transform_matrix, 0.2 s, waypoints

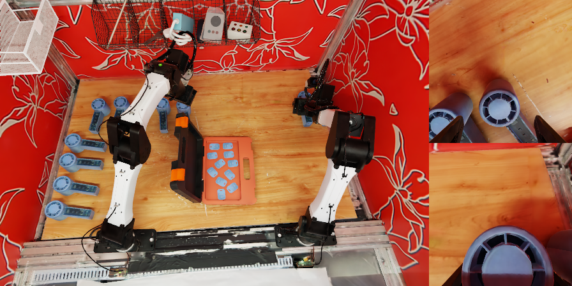R 534 -394 27, 73 2 -69, 0 -100 -3, 69. L 518 117 106, 34 -9 -94, -41 -91 -6, 77. Camera -103 5 888, 47 -1 -88, -3 -100 0
right matrix: 0.689 -0.002 0.725 0.534 -0.021 -1.000 0.018 -0.394 0.725 -0.028 -0.688 0.027; gripper: 0.069
left matrix: 0.846 -0.412 0.338 0.518 -0.407 -0.909 -0.089 0.117 0.344 -0.063 -0.937 0.106; gripper: 0.077

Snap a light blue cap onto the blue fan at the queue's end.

right matrix: 0.671 -0.001 0.741 0.539 -0.014 -1.000 0.011 -0.395 0.741 -0.018 -0.671 0.046; gripper: 0.068
